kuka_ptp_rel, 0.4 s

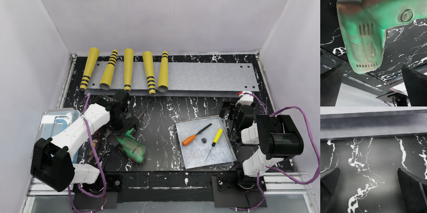R joints -2 94 15 58 4 2, 359 -326 38, 93 -10 -35, -10 -99 1, 90. L joints -27 77 58 -68 -2 -78, 178 181 104, 7 0 -100, 78 -62 6, 91. Camera -174 33 940, 51 1 -86, 0 -100 -1

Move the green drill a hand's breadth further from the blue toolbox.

L: PTP_REL {A1 0.05, A2 -0.22, A3 -0.01, A4 0.21, A5 0.02, A6 0.10}
